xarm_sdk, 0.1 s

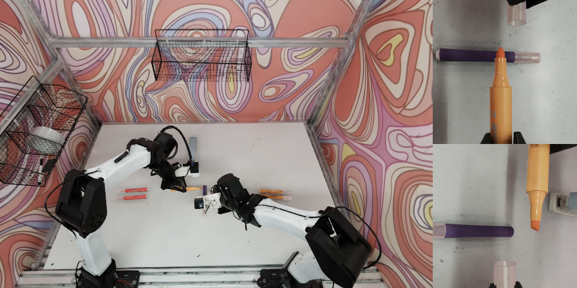R 280 -48 91, 55 48 -68, 75 6 66, 14. L 299 68 103, -15 -48 -86, -98 -1 17, 15. Camera -120 -54 878, 63 -1 -77, -1 -100 0
right.set_servo_cartesian([279.7, -48.3, 90.9, 136.0, -19.0, 112.2])
right.set_gripper_position(131)
left.set_servo_cartesian([299.2, 67.6, 103.4, 168.6, -28.4, -84.0])
left.set_gripper_position(135)

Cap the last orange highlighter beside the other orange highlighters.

right.set_servo_cartesian([291.3, -42.5, 108.2, 131.7, -20.6, 112.4])
right.set_gripper_position(0)
left.set_servo_cartesian([297.4, 63.3, 109.2, 167.4, -29.4, -83.4])
left.set_gripper_position(0)
